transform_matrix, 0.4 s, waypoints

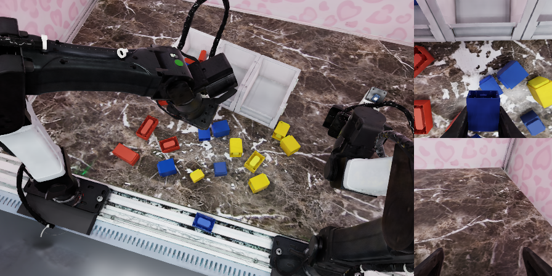R 367 -350 84, 87 -30 -40, -28 -95 11, 91. L 247 40 94, 30 -5 -95, -21 -98 -1, 31. Camera -93 -75 714, 42 11 -90, 27 -96 1
right matrix: 0.417 -0.276 0.866 0.367 -0.015 -0.955 -0.297 -0.350 0.909 0.111 -0.402 0.084; gripper: 0.091
left matrix: 0.932 -0.207 0.298 0.247 -0.200 -0.978 -0.054 0.040 0.303 -0.009 -0.953 0.094; gripper: 0.031

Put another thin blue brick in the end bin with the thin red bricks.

right matrix: 0.416 -0.277 0.866 0.367 -0.015 -0.954 -0.298 -0.350 0.909 0.111 -0.402 0.084
left matrix: 0.846 -0.206 0.492 0.387 -0.177 -0.979 -0.106 0.120 0.504 0.002 -0.864 0.104; gripper: 0.000
